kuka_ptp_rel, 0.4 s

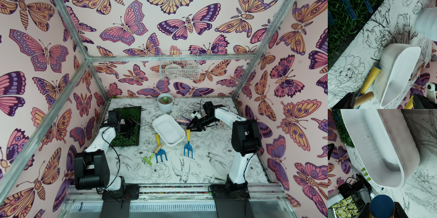R joints 10 114 84 -58 -52 11, 344 -107 123, -13 79 -60, -7 -61 -79, 24. L joints 6 84 55 -32 34 -54, 346 243 137, 45 -52 -73, 60 -43 68, 66. Camera -121 56 905, 63 1 -77, -1 -100 -1

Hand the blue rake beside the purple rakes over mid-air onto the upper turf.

R: PTP_REL {A1 1.05, A2 -5.88, A3 -10.25, A4 12.99, A5 -6.17, A6 7.93}
R: GRIP(0.0)
L: PTP_REL {A1 -2.37, A2 -4.08, A3 -6.47, A4 6.66, A5 7.45, A6 -1.09}
